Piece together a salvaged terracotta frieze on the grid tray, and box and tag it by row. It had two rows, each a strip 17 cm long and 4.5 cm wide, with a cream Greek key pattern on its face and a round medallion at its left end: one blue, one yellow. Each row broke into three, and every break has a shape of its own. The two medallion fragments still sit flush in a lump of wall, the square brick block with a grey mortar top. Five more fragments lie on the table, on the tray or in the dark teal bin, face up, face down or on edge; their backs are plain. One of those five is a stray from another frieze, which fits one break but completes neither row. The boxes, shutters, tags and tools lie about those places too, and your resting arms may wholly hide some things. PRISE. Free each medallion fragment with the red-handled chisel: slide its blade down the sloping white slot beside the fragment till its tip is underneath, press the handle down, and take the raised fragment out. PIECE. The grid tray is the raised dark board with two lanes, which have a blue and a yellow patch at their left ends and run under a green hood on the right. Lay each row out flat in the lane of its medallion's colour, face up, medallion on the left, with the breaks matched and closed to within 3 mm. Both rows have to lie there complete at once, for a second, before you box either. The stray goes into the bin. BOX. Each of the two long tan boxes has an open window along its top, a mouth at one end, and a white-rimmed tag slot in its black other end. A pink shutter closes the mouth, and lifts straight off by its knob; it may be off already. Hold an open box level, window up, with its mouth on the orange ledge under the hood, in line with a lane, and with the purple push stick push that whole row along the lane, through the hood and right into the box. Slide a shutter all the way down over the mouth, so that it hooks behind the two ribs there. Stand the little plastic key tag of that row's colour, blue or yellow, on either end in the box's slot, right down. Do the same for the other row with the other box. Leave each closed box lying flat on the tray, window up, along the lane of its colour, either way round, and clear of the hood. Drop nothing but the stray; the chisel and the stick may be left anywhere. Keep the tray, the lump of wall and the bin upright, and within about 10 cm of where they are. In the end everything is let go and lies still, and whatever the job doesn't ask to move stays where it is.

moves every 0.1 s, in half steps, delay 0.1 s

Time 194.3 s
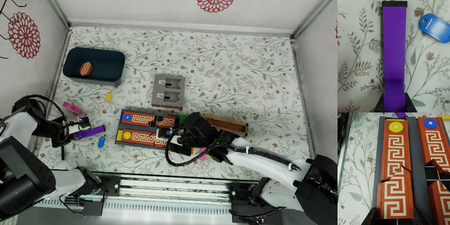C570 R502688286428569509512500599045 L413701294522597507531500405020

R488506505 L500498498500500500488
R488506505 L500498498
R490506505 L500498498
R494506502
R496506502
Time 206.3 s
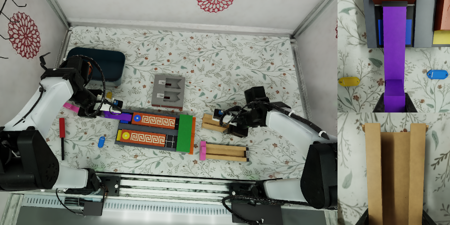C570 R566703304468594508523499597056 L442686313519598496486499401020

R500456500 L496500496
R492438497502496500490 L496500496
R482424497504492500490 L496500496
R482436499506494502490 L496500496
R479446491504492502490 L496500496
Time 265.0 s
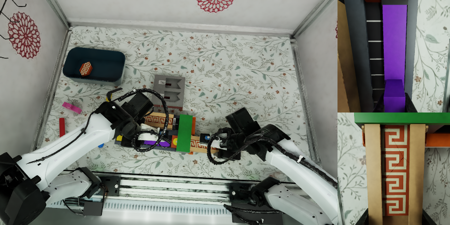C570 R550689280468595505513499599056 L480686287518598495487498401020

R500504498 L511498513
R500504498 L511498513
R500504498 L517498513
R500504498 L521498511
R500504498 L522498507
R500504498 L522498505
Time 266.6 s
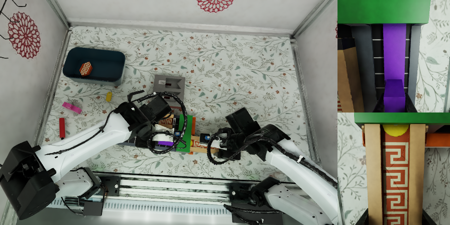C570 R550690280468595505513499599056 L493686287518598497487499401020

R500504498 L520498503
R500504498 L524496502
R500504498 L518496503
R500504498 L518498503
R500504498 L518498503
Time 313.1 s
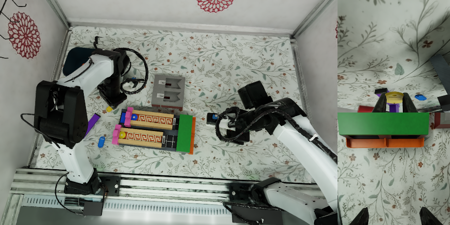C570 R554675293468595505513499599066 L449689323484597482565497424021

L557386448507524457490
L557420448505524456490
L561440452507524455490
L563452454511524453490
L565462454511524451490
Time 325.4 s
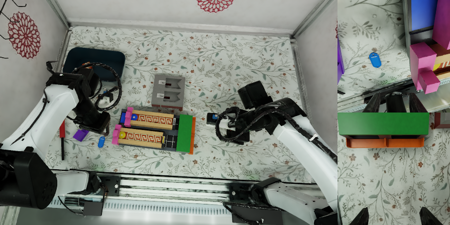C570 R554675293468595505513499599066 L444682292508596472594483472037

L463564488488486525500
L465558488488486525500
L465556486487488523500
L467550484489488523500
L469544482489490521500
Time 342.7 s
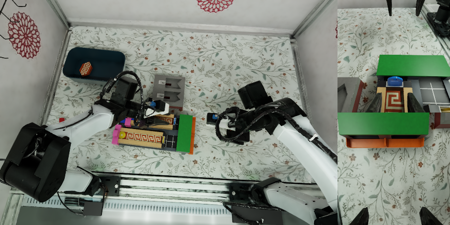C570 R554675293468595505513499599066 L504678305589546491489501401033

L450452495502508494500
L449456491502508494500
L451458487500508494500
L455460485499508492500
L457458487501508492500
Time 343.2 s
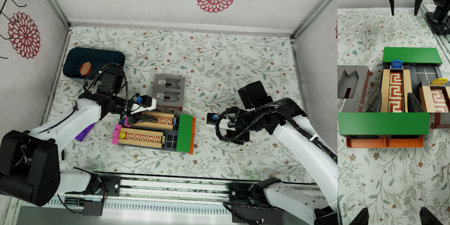C570 R554675293468595505513499599066 L494674307588547492490501401033

L463460486501508492500
L469460488501508492500
L479464487499506490500
L483468489499506490500
L485472489497504490500
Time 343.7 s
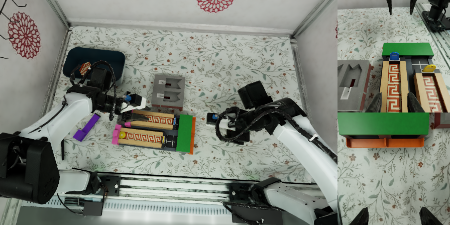C570 R554675293468595505513499599066 L487671306588547490488502401033

L486470493499504490500
L490472497497502490500
L490472497497502490500
L490474497497502490500
L490476497497502492500
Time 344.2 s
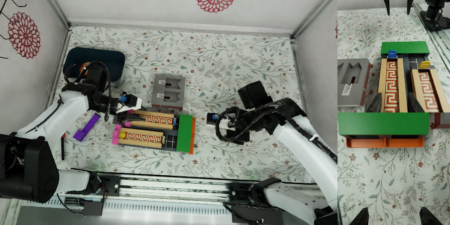C570 R554675293468595505513499599066 L484670306588547490487504401033

L494478498495502492500
L498480498495502490500
L500482498495500490500
L502482498495500490500
L502482498493500490500
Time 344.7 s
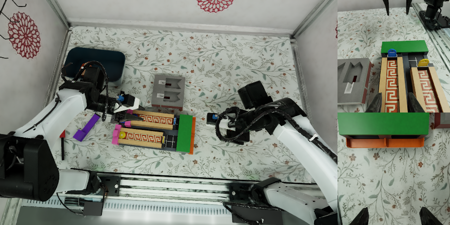C570 R554675293468595505513499599066 L483669306588547490486505401033

L502482498493500490500
L502484500495500492500
L502488500
L502494500
hold
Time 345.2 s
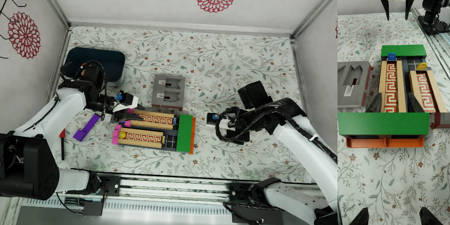C570 R554675293468595505513499599066 L483667305590543489486503401033

hold
hold
hold
hold
hold
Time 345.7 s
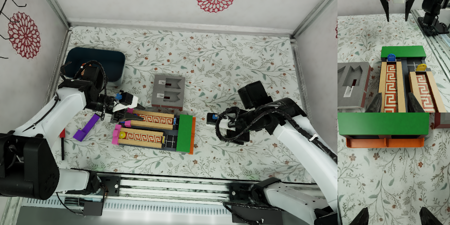C570 R554675293468595505513499599066 L483667305590543489486503401033

hold
hold
hold
hold
hold
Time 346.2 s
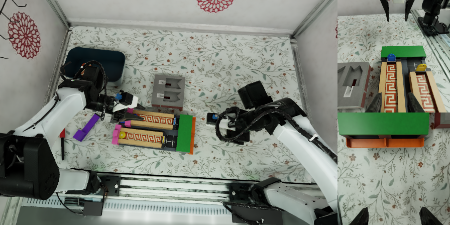C570 R554675293468595505513499599066 L483667305590543489486503401033

hold
hold
hold
hold
hold
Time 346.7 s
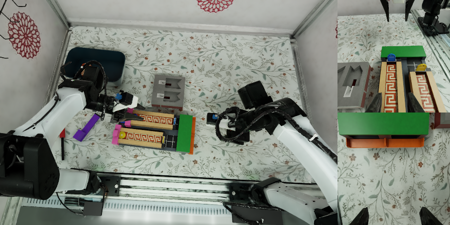C570 R554675293468595505513499599066 L483667305590543489486503401033

done
